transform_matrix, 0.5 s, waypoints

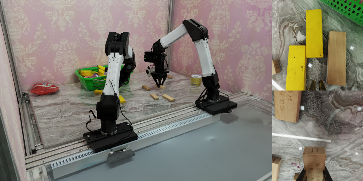R 306 -176 49, -5 -2 -100, 15 -99 2, 24. L 414 93 40, 44 37 -82, 60 -80 -4, 3. Camera -706 584 492, 81 -47 -36, -50 -86 -1
right matrix: 0.988 0.148 -0.050 0.306 0.147 -0.989 -0.025 -0.176 -0.053 0.017 -0.998 0.049; gripper: 0.024
left matrix: 0.668 0.597 0.444 0.414 0.469 -0.801 0.371 0.093 0.577 -0.040 -0.816 0.040; gripper: 0.003

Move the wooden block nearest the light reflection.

right matrix: 1.000 0.029 0.003 0.301 0.029 -1.000 0.000 -0.169 0.003 0.000 -1.000 0.049; gripper: 0.012
left matrix: 0.649 0.554 0.522 0.412 0.431 -0.832 0.349 0.065 0.628 -0.001 -0.779 0.064; gripper: 0.051
